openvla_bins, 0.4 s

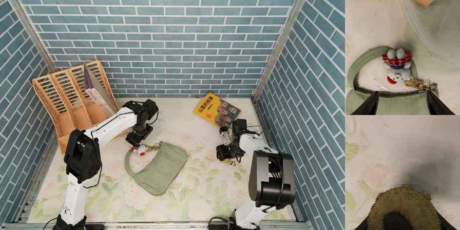R 251 193 942, -14 44 89, 97 -13 22, 62. L -154 120 930, -10 55 83, 54 -67 51, 70. Camera 891, 0 -64 -77

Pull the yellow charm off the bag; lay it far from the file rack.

128 129 130 128 127 129 255 128 128 128 128 128 128 191
